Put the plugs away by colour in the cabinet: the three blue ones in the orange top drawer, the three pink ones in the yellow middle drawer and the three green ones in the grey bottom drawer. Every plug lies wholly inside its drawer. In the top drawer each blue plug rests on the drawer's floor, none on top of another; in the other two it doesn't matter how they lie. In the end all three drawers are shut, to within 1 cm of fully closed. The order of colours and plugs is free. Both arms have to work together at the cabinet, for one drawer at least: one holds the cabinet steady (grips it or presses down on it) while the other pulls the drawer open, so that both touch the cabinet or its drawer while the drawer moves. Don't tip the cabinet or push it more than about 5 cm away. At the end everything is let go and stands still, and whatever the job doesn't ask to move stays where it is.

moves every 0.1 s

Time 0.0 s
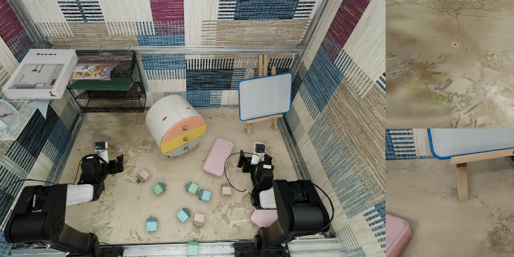C552 R567701374505523597600500495089 L408710373499548588600497503089

R488502498499497500460 L509497501497501500460
R476505497498494500460 L518494502493502500460
R454508494496488500476 L535474512494506501460
R438511492495484500495 L544454523497508501470
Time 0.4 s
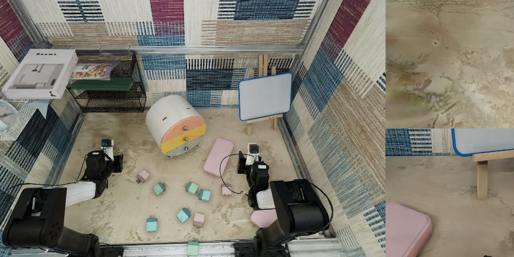C552 R557702373495525597600500505047 L416706375504551586600498496034

R429512490495482499500 L550442529499509501479
R427512490495481499500 L551442528499509501494
R428513491494481499500 L551447526497509501500
R427512494494481499500 L550450526496509501500
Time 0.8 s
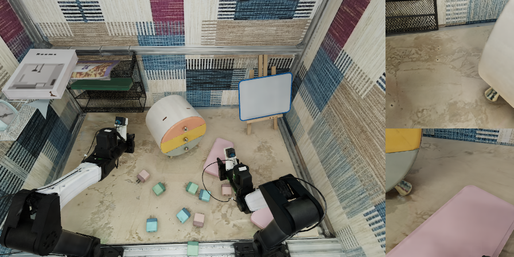C552 R531706368471531591595499530046 L436682386517546587598499482021

R428509495496482499500 L551454529495509501500
R429509495496482499500 L551459530494510502500
R444508496497487499500 L554463530495510502500
R457504498498490499500 L556463532496511502500
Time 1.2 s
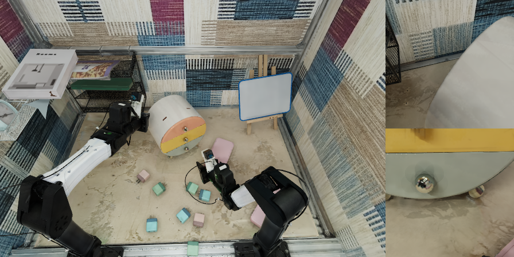C552 R509709366454534582587500549046 L454662398527544586595499470021

R477501501499495500500 L560470533497512502500
R489500502 L562475535499512502500
R496500502 L554491528499510502500
R497501502 L546502522499508502500
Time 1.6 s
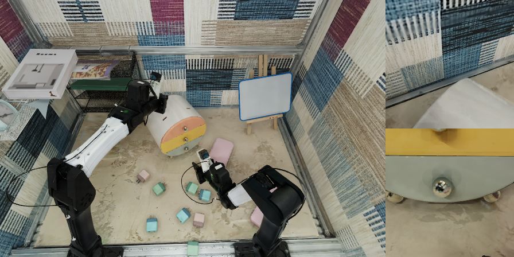C552 R506709366452535581586500551046 L474651410537540584592499460021

R496500502 L527510511498505502500
R496500502 L512508506499503502500
R497499502 L503505502
R498499501 L502501503
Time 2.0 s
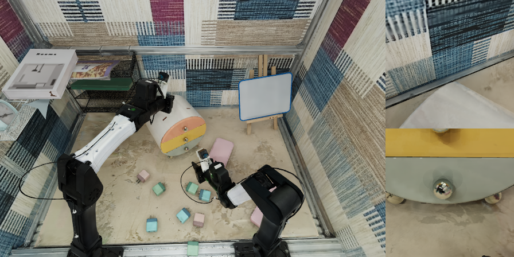C552 R505709366452535580586500552046 L478653412538542582591500458021

L502501503
L501501503
L501501503
L502501502
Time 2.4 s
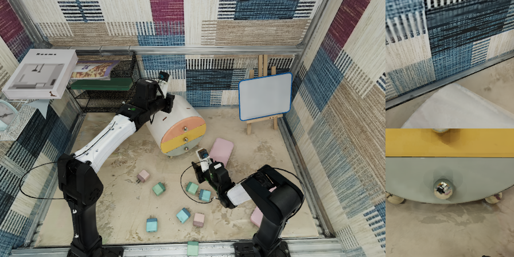C552 R505709366452535580586500552046 L479652412539541582590500457021

L502503501
L501503501
hold
hold
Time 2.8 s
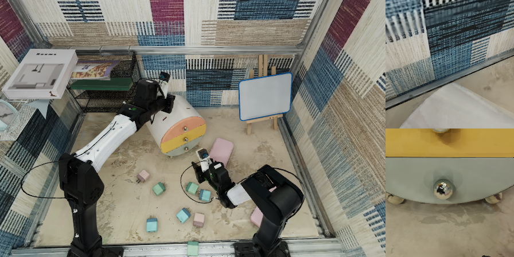C552 R505709366452535580586500552046 L479653412539542582590501457021

hold
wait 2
R490502512502500502500 L498503499502500499500
R481503524505499503500 L496509497503499498500
R472508536505499503500 L496517496503499498500
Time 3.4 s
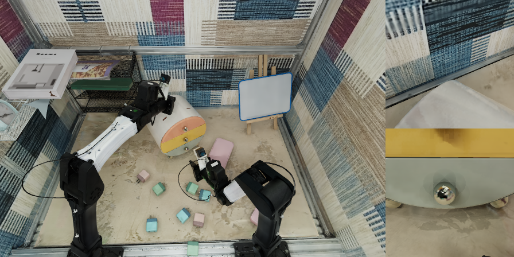C552 R502712371452535580586500552046 L479658412539542582590501457021

R469508541505499503500 L495517495502500499500
R473502539505499503500 L494508495503500498500
R478498533504499502500 L494517494
R489495519503499501500 L494518493498499500500
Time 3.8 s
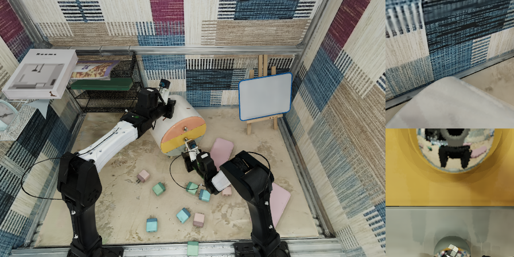C552 R492714383450531581585501552046 L479660412540537584590501456021

R497496509 L493519493495499502500
R501499503 L493519493493499503500
R501499502 L493519492493499503500
R501498502 L493519492493499503500
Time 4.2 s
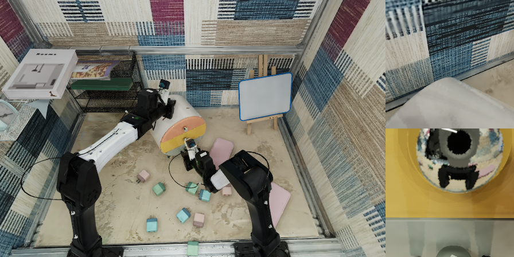C552 R492714384450531581585501552046 L479660412540536584590501456021

R501498502 L493519492493499503500
R500498502502500500466 L493519492493499503500
R499498502501500500466 L493519493493499503500
R499497502502500501482 L494519494494499502500
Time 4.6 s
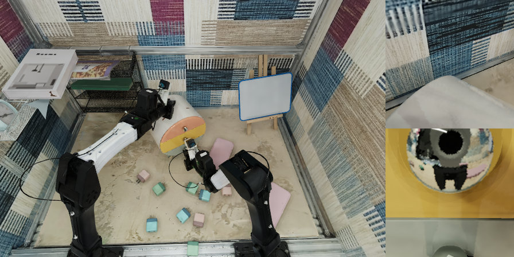C552 R492714384451531581586500552023 L479660412540536584590501456021

R500495502502500501489 L495519495494499502500
R505493493503500502489 L495518496494500502500
R510492484504500502489 L496518498494500502500
R518491472504500502490 L497517498495500502500
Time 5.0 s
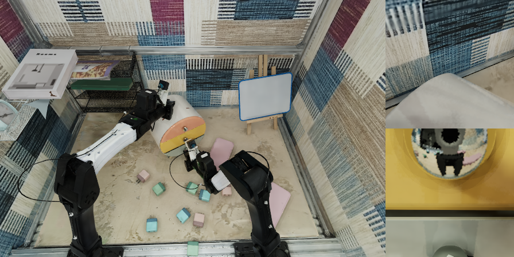C552 R493714382450530582585500552023 L478660411541537584590500456021

R524491464503500502490 L497516498495499502500
R526490461 L497516499495499502500
R526490462 L497517499495499502500
R526490462 L498516499495499502500
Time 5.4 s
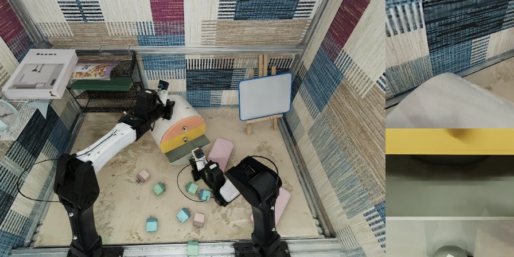C552 R501714370450530581585501553023 L478660411541537584590500456021

R525490462 L498516499495500503500
R522491466502501501490 L498516499495500503500
R519492469501501500490 L498516499495499502500
R513493480 L498516499495499502500
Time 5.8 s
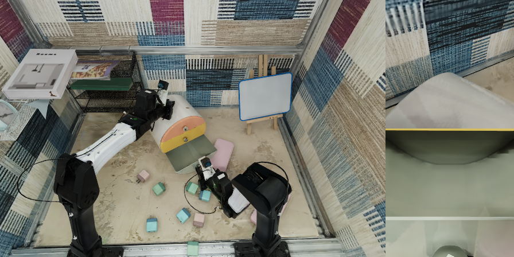C552 R507714360450530581585501553023 L478660411540537584590500457021

R508495487 L498516499495500503500
R504496493 L499516498495500503500
R503496494 L499517498495500503500
R503496494501500500523 L499516498495500503500
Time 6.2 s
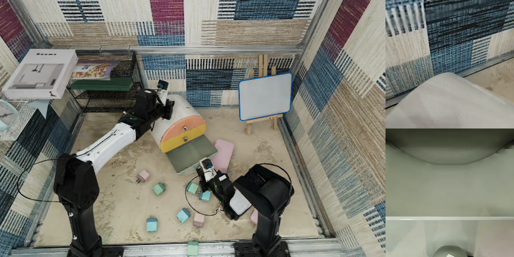C552 R508713359450531581585501553026 L478660411540537584590500457021

R503497494501500500523 L499516498495500503500
R505509492496500497516 L499519497494500503500
R507520492492501494500 L498522496493500504500
R509516477486496489500 L498512494491501505500
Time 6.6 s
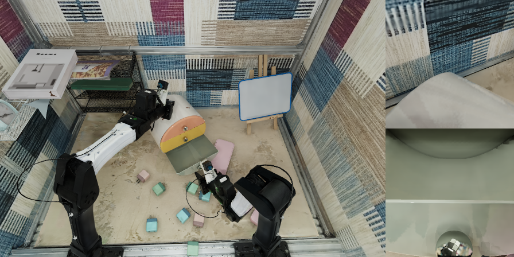C552 R509715356450534579584500554045 L478660411540537584590500457021

R512509460480491485500 L498501492490501506500
R511495447476476481524 L499489485490506506500
R510497438470462476524 L502479479492510506500
R514512439464457467512 L502477460492521507540
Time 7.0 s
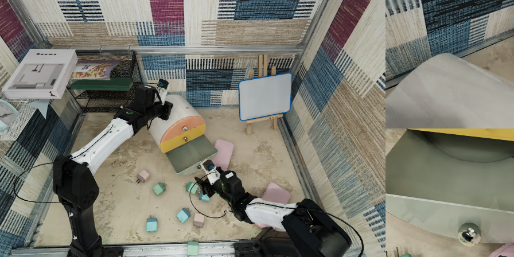C552 R510703348441544568574496567068 L476660406541551576588500453030

R520518438460456461500 L501475442493531508540
R513510445467464467500 L500474422493541509540
R506498453476472475500 L502472411495548510521
R496505465484482485500 L505471410498551510511
